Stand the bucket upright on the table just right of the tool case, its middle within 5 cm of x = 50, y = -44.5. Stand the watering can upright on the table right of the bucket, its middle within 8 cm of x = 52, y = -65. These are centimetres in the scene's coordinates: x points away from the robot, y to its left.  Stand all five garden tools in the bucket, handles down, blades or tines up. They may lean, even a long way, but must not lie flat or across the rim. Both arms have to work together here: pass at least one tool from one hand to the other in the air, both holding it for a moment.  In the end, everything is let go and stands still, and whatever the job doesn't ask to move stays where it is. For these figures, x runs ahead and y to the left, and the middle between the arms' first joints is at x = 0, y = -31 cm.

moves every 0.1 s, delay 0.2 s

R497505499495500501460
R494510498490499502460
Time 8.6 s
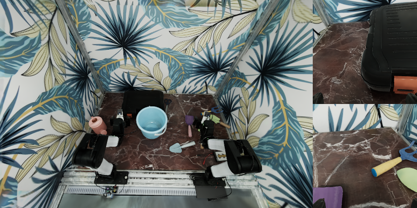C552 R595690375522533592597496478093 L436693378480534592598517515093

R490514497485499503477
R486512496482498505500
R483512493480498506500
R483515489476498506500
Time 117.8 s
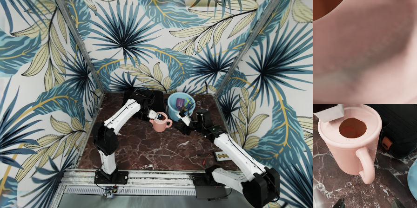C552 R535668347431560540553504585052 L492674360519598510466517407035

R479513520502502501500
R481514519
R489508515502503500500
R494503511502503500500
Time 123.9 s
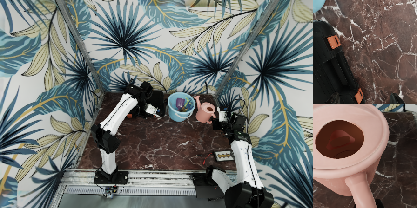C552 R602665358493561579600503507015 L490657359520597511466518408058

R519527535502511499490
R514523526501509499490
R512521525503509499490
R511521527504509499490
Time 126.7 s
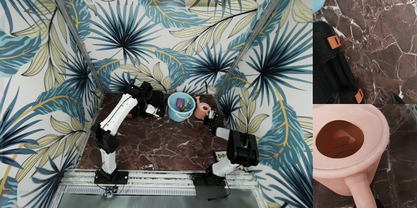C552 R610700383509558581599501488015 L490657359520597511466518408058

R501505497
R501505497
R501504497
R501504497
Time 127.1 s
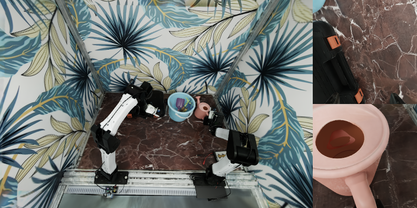C552 R610700383511557581599501486015 L490657359520597511466518408058

R501504497
R500504497
R500504497
R500504497
R500504497
R500504498
R500504498
R500504498
R500504498498500500538
R500504498498500500538
R500502499498500500528
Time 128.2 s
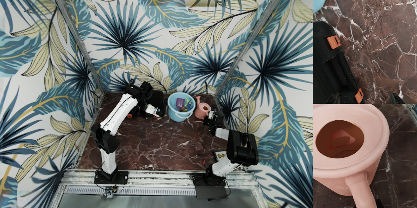C552 R610700383511558581599501486024 L490657359520597511466518408058

R499494503
R499490506504499500500
R499489507505499499500
R500489507505499499500
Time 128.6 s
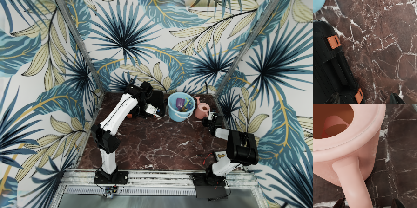C552 R610704381511562577599501485051 L490657359520597511466518408058

R499484500505499499500
R498480492504499500500
R497475482503499500500
R496475474
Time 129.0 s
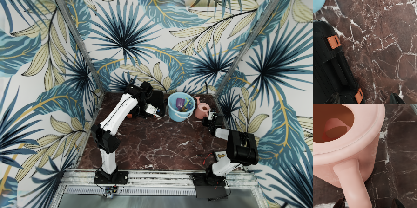C552 R610700380512559580599501485051 L490657359520597511466518408058

R495478466
R494482460
R495492469496499501500
R497501480496499501500
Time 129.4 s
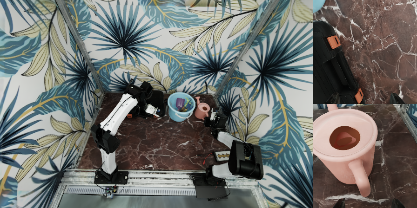C552 R608689372512555582599500485051 L490657359520597511466518408058

R498511489495499501500
R499513491495499501500
R499510493496499501500
R500507494497499501500
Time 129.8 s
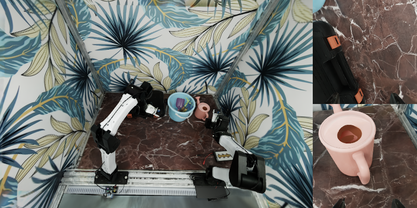C552 R608689370512556582599500485051 L490657359520597511466518408058

R499506495497499501500
R499504497
R499501499
hold
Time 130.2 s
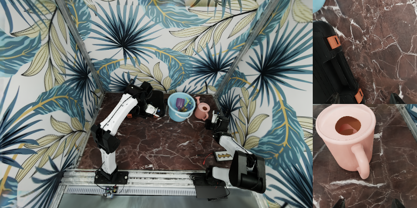C552 R608691369511559580599501485051 L490657359520597511466518408058

hold
hold
hold
hold
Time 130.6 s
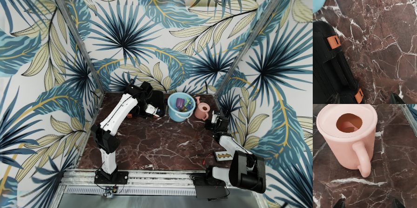C552 R608691368511559580599501486051 L490657359520597511466518408058

hold
hold
hold
hold
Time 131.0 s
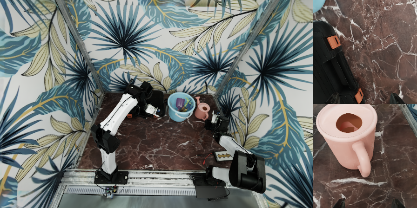C552 R608691368511559580599501486051 L490657359520597511466518408058

hold
hold
hold
hold
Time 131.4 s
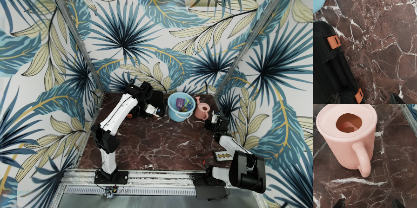C552 R608691368511559580599501486051 L490657359520597511466518408058

done
